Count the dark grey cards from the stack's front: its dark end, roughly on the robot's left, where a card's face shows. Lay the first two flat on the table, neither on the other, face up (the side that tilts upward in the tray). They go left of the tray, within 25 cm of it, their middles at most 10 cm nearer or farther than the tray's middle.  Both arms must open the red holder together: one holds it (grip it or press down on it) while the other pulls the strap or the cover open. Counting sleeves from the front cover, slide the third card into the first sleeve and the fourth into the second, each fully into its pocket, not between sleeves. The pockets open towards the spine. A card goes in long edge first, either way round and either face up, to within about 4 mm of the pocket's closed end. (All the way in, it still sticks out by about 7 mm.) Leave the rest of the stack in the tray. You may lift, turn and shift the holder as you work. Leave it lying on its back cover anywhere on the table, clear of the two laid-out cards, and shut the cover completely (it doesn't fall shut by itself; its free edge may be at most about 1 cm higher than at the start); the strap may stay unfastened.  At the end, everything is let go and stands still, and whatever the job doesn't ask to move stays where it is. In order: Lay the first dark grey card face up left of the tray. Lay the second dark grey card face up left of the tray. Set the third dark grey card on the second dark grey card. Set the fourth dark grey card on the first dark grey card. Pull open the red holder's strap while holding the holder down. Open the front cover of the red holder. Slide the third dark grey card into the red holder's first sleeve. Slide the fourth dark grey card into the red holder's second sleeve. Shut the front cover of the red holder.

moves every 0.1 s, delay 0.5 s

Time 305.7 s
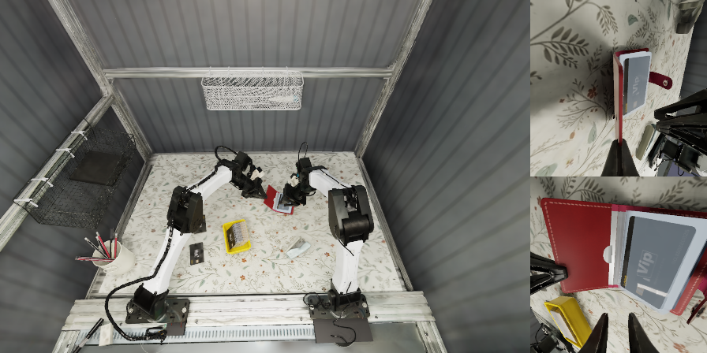C552 R521707376447585500584553487016 L501711392576563485563423491002

L502524498497500501500
L501522498497500502500
L500520497497500503500
L499519496497500504500
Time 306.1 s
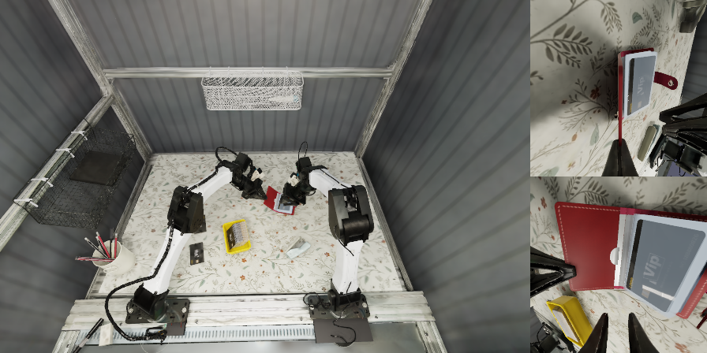C552 R521706377446584500584553487016 L502712392576563485563423491002

L498519496498500504500
L498519496498500504500
L498518496498500505500
L498518496498500505500
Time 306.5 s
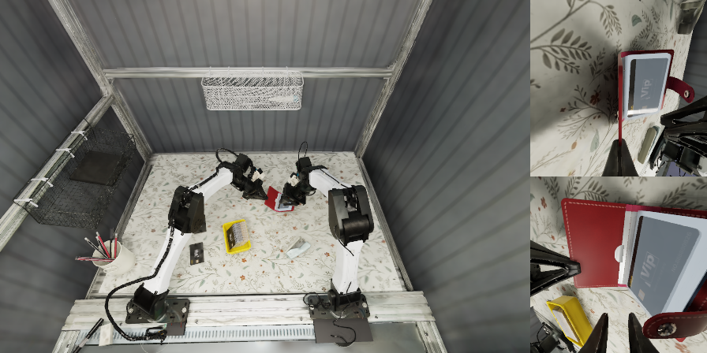C552 R521706377446584500584553487016 L503713393577561485561421491002

L498518496498500504500
L497517495498500504500
L497517495498500504500
L497517495498500505500
L497516495498500505500
